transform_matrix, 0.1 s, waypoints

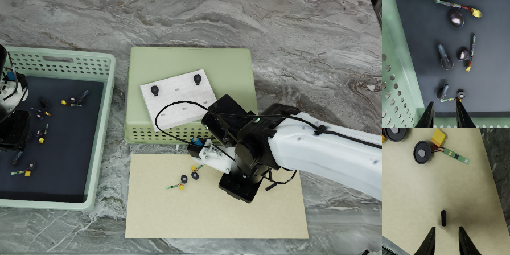R 208 -131 27, 0 -1 -100, 87 -50 0, 30. L 280 312 60, -2 3 -100, -10 -99 -3, 27. Camera 4 9 712, 43 -6 -90, -3 -100 6
right matrix: 0.501 0.865 -0.004 0.208 0.865 -0.501 -0.006 -0.131 -0.007 0.000 -1.000 0.027; gripper: 0.030
left matrix: 0.995 -0.102 -0.020 0.280 -0.102 -0.994 0.029 0.312 -0.023 -0.027 -0.999 0.060; gripper: 0.027

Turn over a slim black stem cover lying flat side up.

right matrix: 0.501 0.866 -0.007 0.208 0.866 -0.501 -0.006 -0.129 -0.009 -0.003 -1.000 0.026
left matrix: 0.920 -0.391 -0.013 0.267 -0.391 -0.920 0.008 0.319 -0.015 -0.002 -1.000 0.057
